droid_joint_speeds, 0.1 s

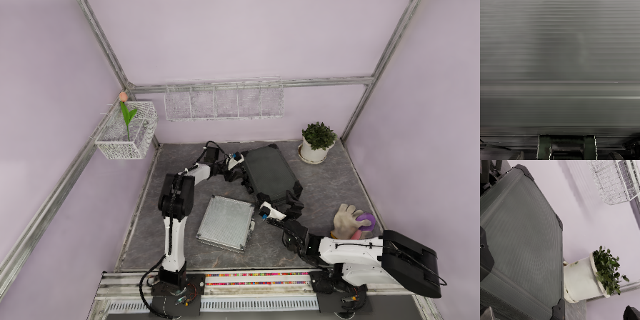R joints 63 73 19 42 56 -51, 264 -109 166, 99 8 -12, 14 -47 87, 92. L joints -14 129 90 -11 47 42, 489 57 62, 24 -82 -53, -96 -28 0, 58. Camera -109 40 890, 63 2 -78, -1 -100 -3

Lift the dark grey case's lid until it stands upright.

[0.00, 0.00, 0.00, 0.00, 0.00, 0.00, 0.00, 0.00, 0.00, 0.01, -0.02, 0.01, -0.01, 0.49]
